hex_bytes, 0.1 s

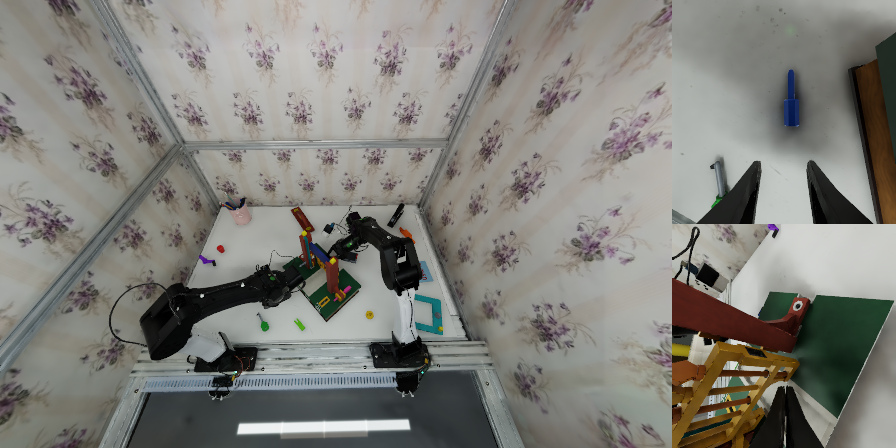R -34 778 476, -79 57 -22, 22 61 76, 0. L -240 835 333, -22 93 31, 87 4 49, 41. Camera 883, 0 76 65, 100 0 0

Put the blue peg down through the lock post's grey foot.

800800800800800800FFF80080080080080080081A
